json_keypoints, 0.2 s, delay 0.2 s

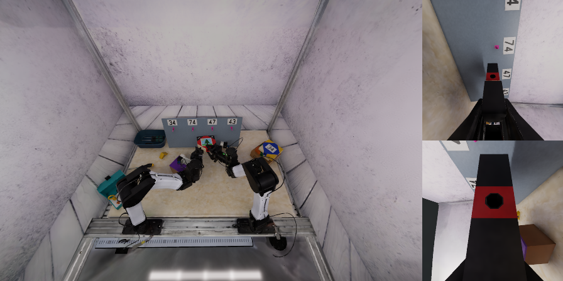R 411 -44 185, 60 80 -2, -10 5 -99, 30. L 378 15 191, 99 -6 -11, 11 -3 99, 30. Camera -142 -67 893, 66 0 -75, 0 -100 0
{"right": {"points": [338.8, -139.5, 187.9, 413.7, -45.0, 209.8, 408.5, -42.5, 160.2]}, "left": {"points": [259.4, 22.2, 204.2, 381.1, 13.7, 216.1, 375.9, 15.4, 166.7]}}

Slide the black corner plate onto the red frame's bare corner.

{"right": {"points": [338.9, -139.5, 188.1, 412.2, -44.2, 195.2, 410.1, -43.3, 175.4]}, "left": {"points": [266.2, 14.8, 203.1, 387.5, 7.1, 211.5, 383.0, 8.5, 169.1]}}
